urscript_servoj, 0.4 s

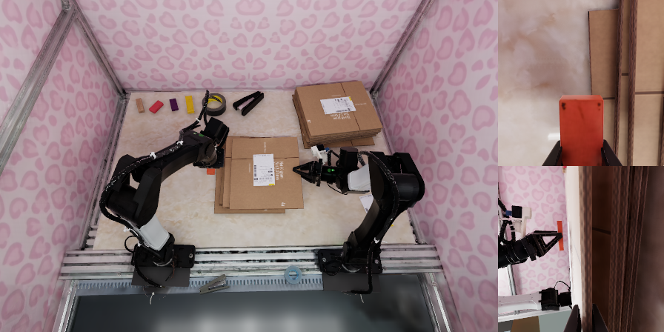R joints 0 108 31 35 -72 47, 307 -140 61, 21 95 -22, -2 -22 -98, 9. L joints -26 95 62 -40 -8 -24, 324 173 69, 30 2 -95, 0 -100 -2, 29. Camera -158 34 941, 48 0 -88, 3 -100 1
servoj([0.0052, 1.8813, 0.5371, 0.6110, -1.2496, 0.8274]) # right
rq_move(232) # right
servoj([-0.4612, 1.6532, 1.0770, -0.7030, -0.1480, -0.4236]) # left
rq_move(178) # left

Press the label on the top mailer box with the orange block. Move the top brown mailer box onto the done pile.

servoj([-0.0091, 1.8132, 0.4784, 1.0368, -1.3269, 1.2767]) # right
rq_move(255) # right
servoj([-0.3403, 1.5040, 0.9834, -0.7232, -0.1168, -0.3270]) # left
rq_move(222) # left
